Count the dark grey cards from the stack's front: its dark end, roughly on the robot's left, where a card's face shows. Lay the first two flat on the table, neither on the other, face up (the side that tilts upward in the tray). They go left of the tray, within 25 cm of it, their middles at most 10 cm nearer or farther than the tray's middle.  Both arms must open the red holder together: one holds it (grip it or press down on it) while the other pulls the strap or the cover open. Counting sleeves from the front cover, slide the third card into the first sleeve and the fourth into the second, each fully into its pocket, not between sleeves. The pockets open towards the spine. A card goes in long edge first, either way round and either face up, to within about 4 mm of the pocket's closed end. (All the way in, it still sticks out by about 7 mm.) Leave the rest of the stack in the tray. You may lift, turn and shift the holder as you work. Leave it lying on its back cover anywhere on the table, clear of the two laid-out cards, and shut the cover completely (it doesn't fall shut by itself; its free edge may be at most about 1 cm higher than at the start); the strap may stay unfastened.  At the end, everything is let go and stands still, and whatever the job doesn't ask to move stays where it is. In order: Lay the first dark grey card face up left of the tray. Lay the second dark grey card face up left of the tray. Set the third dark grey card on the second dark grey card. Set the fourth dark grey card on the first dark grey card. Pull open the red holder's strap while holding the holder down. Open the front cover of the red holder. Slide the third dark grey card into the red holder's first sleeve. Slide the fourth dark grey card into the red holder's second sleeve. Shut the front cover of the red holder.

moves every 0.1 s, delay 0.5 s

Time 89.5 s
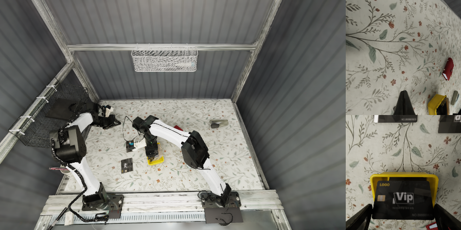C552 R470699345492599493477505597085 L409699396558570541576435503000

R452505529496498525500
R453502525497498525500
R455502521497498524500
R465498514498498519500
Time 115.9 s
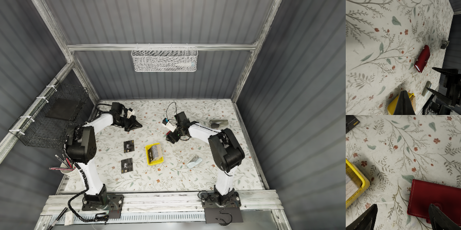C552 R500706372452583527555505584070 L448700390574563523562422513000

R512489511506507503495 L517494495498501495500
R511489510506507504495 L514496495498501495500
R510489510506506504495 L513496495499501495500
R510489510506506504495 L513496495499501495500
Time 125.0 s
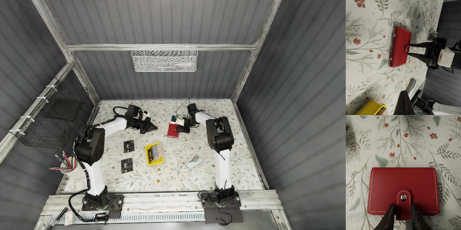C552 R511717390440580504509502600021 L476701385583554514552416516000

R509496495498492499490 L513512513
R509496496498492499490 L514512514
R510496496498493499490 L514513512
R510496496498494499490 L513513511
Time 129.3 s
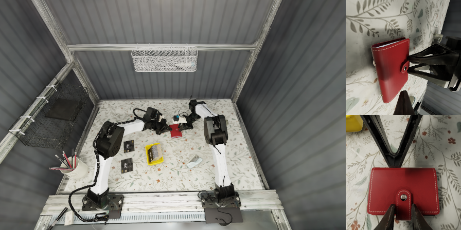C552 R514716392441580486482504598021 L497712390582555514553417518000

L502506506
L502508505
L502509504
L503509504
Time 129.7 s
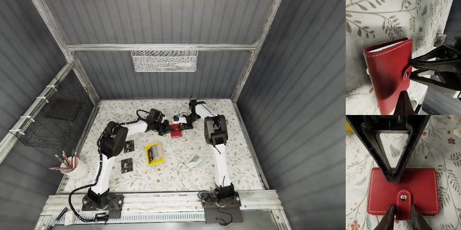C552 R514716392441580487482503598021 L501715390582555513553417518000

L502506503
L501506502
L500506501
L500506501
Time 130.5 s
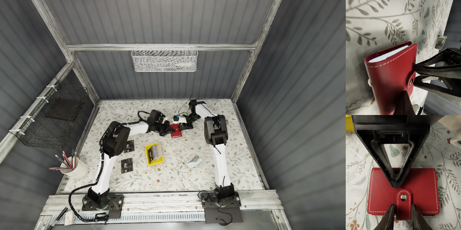C552 R514716392441580487482503598021 L502717391583554515552416517000

L499505499
L499505499
L498505498
L498504498
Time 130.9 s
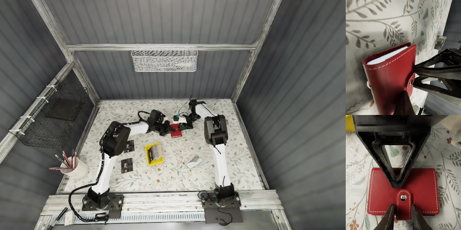C552 R514716392441580487482503598021 L502717392583554516551416516000

L498504498
L498504498
R501495499500501502490 L498504498
R502491499499501504490 L498504498
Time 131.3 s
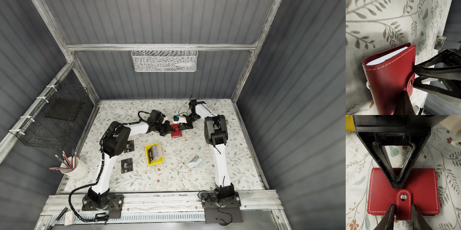C552 R514716393442580487482503598021 L502718392583553516551416516000

R502488499499501506490 L498504498
R502485498499500508490 L498504499
R503485499498500514490 L498504499
R505486499497500518490 L498504499
R506489499495501521490 L498504499
R506494500494501523490 L497504498
R504500499495500518490 L497505497
R502503499496500511490 L497506497498500502500
R501504499498500506490 L497506497498500502500
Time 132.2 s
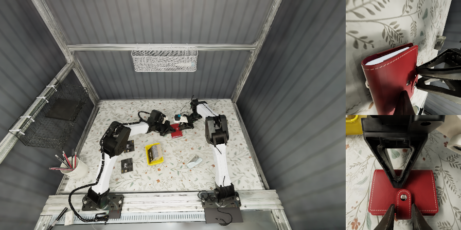C552 R515714393436576487482502598021 L502717392583553516551415515000

R501504499498500503490 L497506497498500502500
R501505499498500503490 L497506497498500502500
R501505499498500503490 L497506497498500502500
R501505499 L497506497498500502500
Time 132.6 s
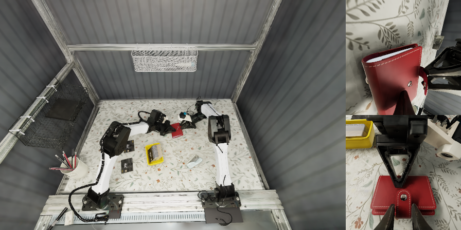C552 R516711393423562485482502598021 L503717392584552516550415514000

R501505499 L497506497498500502500
R501505499 L497506497
R501505499 L497506497
R501504499 L497506497498500502500
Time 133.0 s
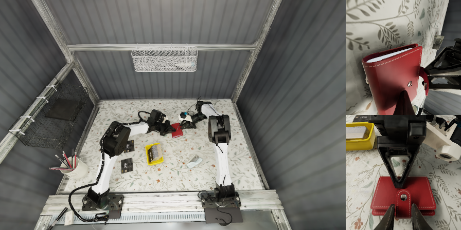C552 R516711393422560485482502598021 L503717392584552516550415514000

R501504499 L497505498
R501504499 L497504498
R501504499 L498504498
R501503499 L498504498
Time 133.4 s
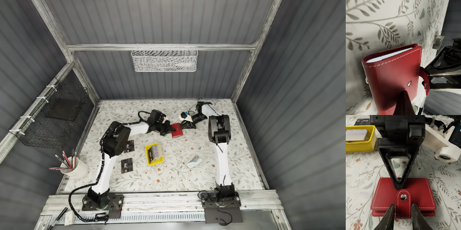C552 R516711393420558484482502598021 L503717392584552516550415514000

R501503499 L498504498
R501503499 L498504498
R501502499 L498504498
R501502499 L498504498
R501502499 L498504499
R501502499 L498504498
R501502499 L498504498
L499504498
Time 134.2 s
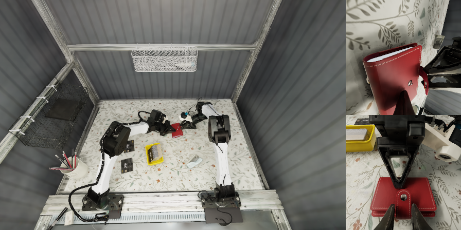C552 R516712393420558484482502598021 L503717392584552515551415514000

L499503498
L498503499
L498503499
L499503499
L499503498
R500500499499500500514 L499503498
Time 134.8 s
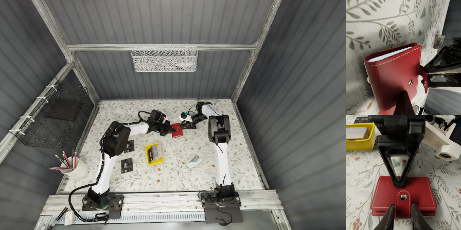C552 R516712393421559484482502598021 L503717392584553515551415514000

L499503499
R500500499499500500496 L499502499
R499500501501500500488
R499501502501500500494
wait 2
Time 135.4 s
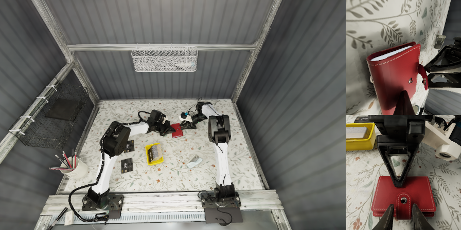C552 R517712393421559484482503598028 L502718392583554515552416515000

hold
R500500500500500500521
R500500500500500500521
R500500501501500500511
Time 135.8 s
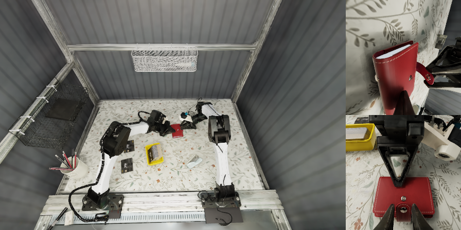C552 R517712393421559484482503598022 L502718391583554515552416515000

hold
hold
hold
R507498503494504499500
R514497505488508498500
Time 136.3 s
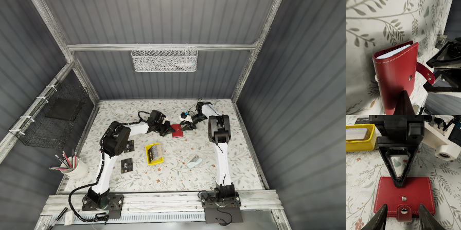C552 R517712392421559484482504598042 L502718391583554515552416515000

R520495506482511498500 L501495500
R524493506479513497500 L502489501
R520493501477514497500 L495476500504503501500
R514494496477513497500 L487464499507506502500
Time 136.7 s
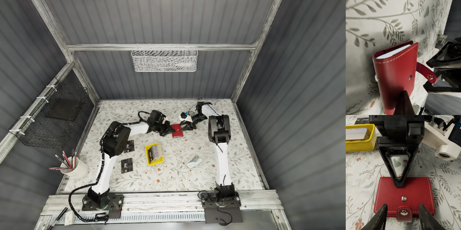C552 R517712392421559483483504598042 L502718391583554515552416515000

R507495494481510498500 L487461498508506502500
R504496495483509498492 L482451497512509501500
R505497497483510498492 L481440499517511499500
R505497497484510498500 L485432502520512496500
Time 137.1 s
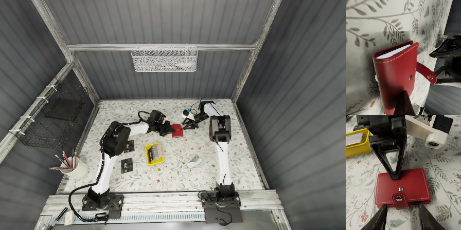C552 R522712395420558483493519598042 L502718391583554514552416515000

R505497498489508499495 L498427512523510491514
R504497499493505499495 L509428519523508487508
R504497498491506499500 L502432513526511488505
R504495498488508499500 L491433505529514489500
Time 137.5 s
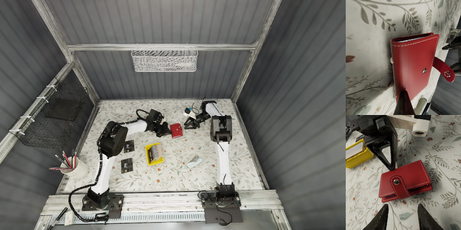C552 R524711393420557480503536593037 L495719386576564508563424516000

R504495498488509499500 L490431505529513489500
R504495498491507499495 L500430514528510487508
R504494498490507499495 L500434513529512487508
R503491499490509499500 L493442504530514489500
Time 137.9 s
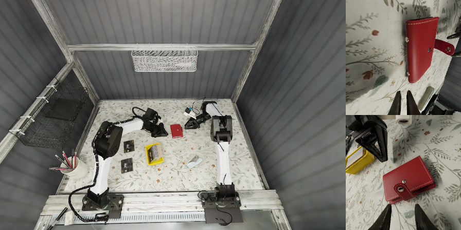C552 R525712392420556479510547588030 L489716383573568503568427510008

R504491499489509499500 L488444500529515489500
R504490498488510499495 L486442500532516489508
R504486501489511498495 L486442501534517489507
R504486500489511499500 L488445501533516489500
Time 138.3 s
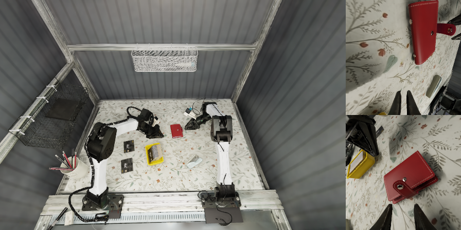C552 R525713390420556477518558579026 L482712378571570502570429496014

R503483501490511499495 L487447501533517490508
R503480503491511499495 L486449501534517490508
R503479504493510499500 L487452502532517490500
R503479504492511499495 L485454500532517491508
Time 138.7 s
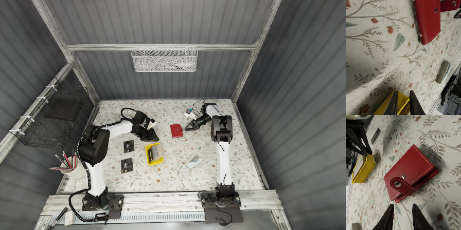C552 R525715388420554476525568569022 L473711370569572499571431484019

R503480503491511499495 L484456500533517492508
R503481503492511499500 L485458500532516492500
R503481504491511499500 L484458501533517492508
R503481504491512499500 L482460502533517493508
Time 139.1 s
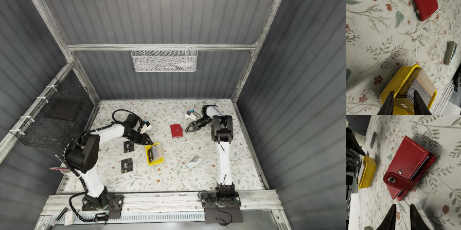C552 R526716385419553474534577553017 L464708362568573498569435466028

R503481505492511500500 L484463502532516493500
R502481504492511500495 L482464501532517494508
R502481505491511500495 L481466500533517495508
R501481505492511500500 L481467501532516495500
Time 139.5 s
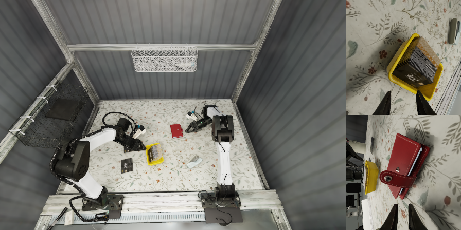C552 R526716384419552474541583538012 L456706353567574497564441450037

R500483504494510501496 L480469499533517496508
R498485503496509502500 L478471499533517497508
R498486504499507503500 L479473500532516497500
R494489507502505504500 L477475500532516498507
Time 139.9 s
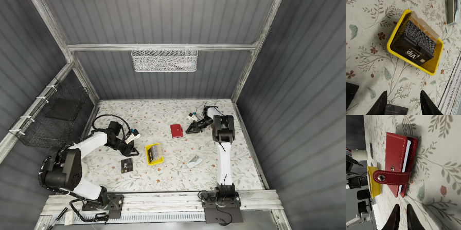C552 R527716382418552474548585521006 L447703345566575497557448436049

R491493508505503505500 L475476498533517500507
R489494507506502506500 L476478499532516500500
R491492507506502506500 L478484501531516501510
R493489507506501505500 L481490503530516502510
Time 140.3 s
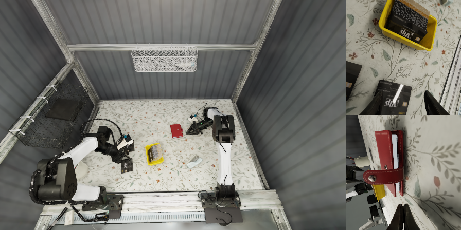C552 R527718380418551474551586505000 L438700337565576499548458423058

R494487507506501505500 L487492509527513502505
R495487506506500504500 L492496515524509501511
R495487506505500504500 L495498521522505501511
R495487505505500504500 L495500524521502501506
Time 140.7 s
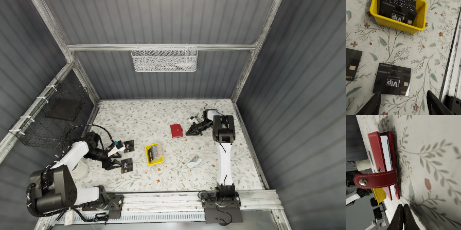C552 R526720380416549476551586501000 L429698328565576502537470412069

R496488505505500504500 L494500528520501501511
R497489504505500503500 L494499531520500501511
R498490503504500501500 L494499532520499501506
R499493502503500501500 L495499532520499501500
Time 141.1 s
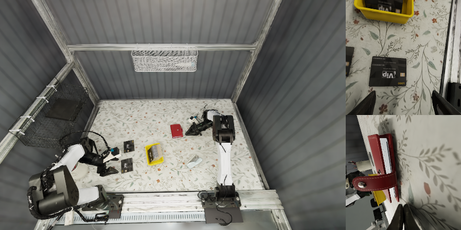C552 R526720381416549477550587502000 L426700323565576499528475407081

R500496501 L495498532519498501500
L495498533519498501500
R501503499 L495495533519498501500
R501503499 L495492533519498501500
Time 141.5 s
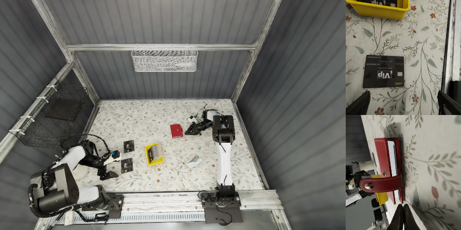C552 R524719382414547478547588503000 L426704321565576498526476406094

R501502499 L495490533519498501500
R501502499 L495489532518498501500
R501502499 L495489531518498500500
R501502499 L496489531517498500500
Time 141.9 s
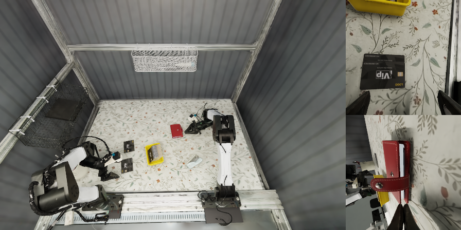C552 R524717382414547480547588505000 L427707321565576499525477406094

R500502499 L496489529517499500500
R500502499 L497489526515499500500
R500502499 L498491520511499499500
R500502499 L499495513507499499500
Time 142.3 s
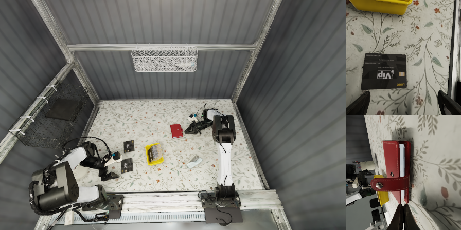C552 R524717382414547480547588506000 L426707322565576500526479406094

R500502499 L500498506503500499500
R500502499 L500499502
R501502499
R500502499
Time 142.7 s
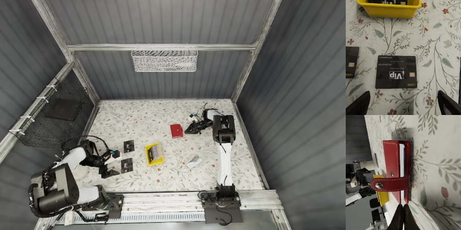C552 R524717382414547480547588506000 L425705327564576508526488404094

R500502499
L500501498
hold
L500501498
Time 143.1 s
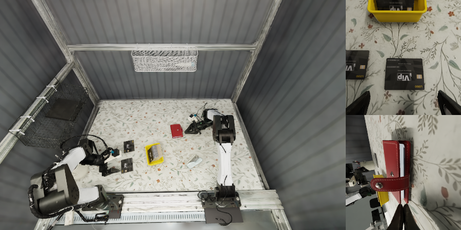C552 R524717382414547479547588506000 L425704329565575512527493404094

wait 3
R498504498501500494500 L501510498
R497507496502499490500 L501517499
R496506497503499488500 L501520499
R496499503506499488500 L501520499
R497497505507500488500 L501517501501501501500
R499497506507500489500 L501515501
R499496506506500490500 L501514501
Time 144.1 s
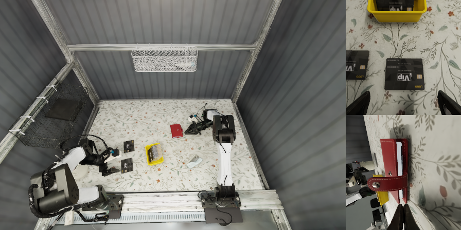C552 R524719380415548478549587502000 L425705329565575512527492404094

R499496507506500492500 L501513500
R498496506505500494500 L501513500
R497496505505500496500 L501513499
R497496505505500496500 L500511499
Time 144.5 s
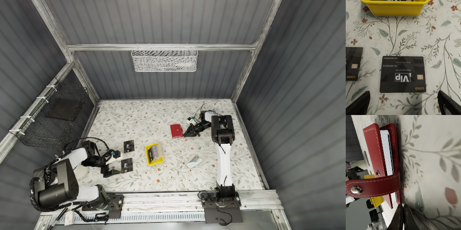C552 R522721378419555477555583504000 L425710329565575511526491404094

R498496505505500496500 L501508499
R498496506505499496500 L501505499
R498496506505499497500 L501504498
R499496506505499497500 L501504497
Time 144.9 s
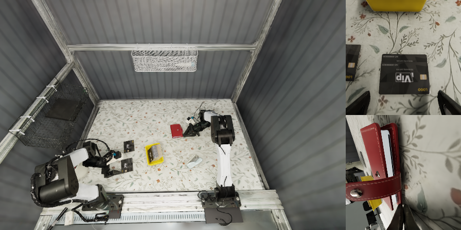C552 R521721379422558478559581504000 L425713329565575511526491404094

R499496506505499497500 L502504497
R499496505505499497500 L502503498
R499496505505500498500 L501502499
R501496504503500499500
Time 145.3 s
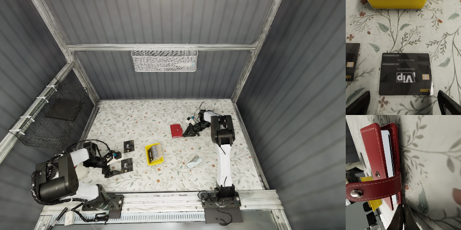C552 R521721379422558478559581504000 L425714330565575512527492404094

R502497502
R502498501
R501498500
R501498500
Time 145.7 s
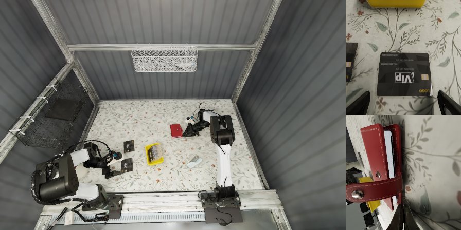C552 R520720379424561479561579507000 L425715329565575512527492404094

R500498500
R500498499
R499498499
R499498500
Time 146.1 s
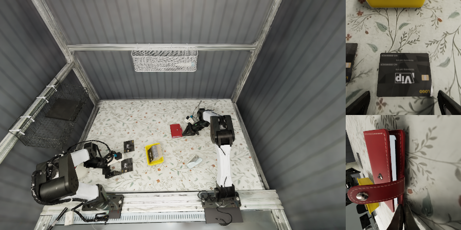C552 R520720380424562480562578509000 L425715329565575512526493404094

R499498500
R499498501
R499498501
hold
hold
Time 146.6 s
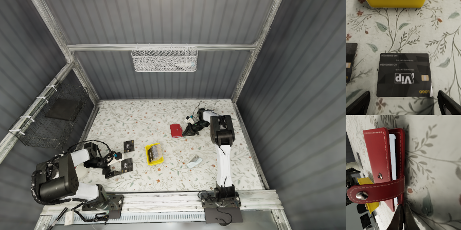C552 R520720379424562480562578508000 L426715329565575512526492404094

hold
hold
R498499500500501501504 L500503499
R496499500500502501500 L500506499501501501500
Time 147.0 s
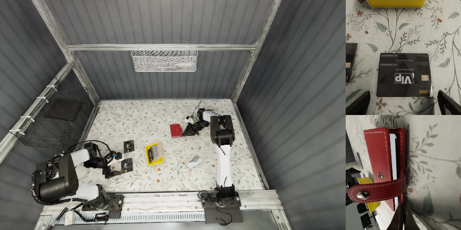C552 R520720380424562479562578508000 L426715329565575512526492404094

R495499500 L500508500
R495499500500503500500 L500509501
R495500499 L500506503
R494500497 L499504503
R494499497 L499502502502500501494
R495498497 L499502501501500501494
R496497498 L499502501500500501489
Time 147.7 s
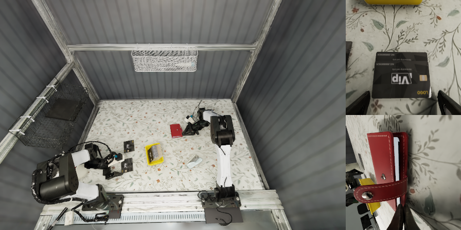C552 R520719380424562481562578508000 L426717328565575511526491404095

R496496498499501501500 L499502500500500501492
R494495497499501505500 L499502500500500501491
R493495497498501508500 L499502500500500501492
R493497497498500507500 L499502500500500501494
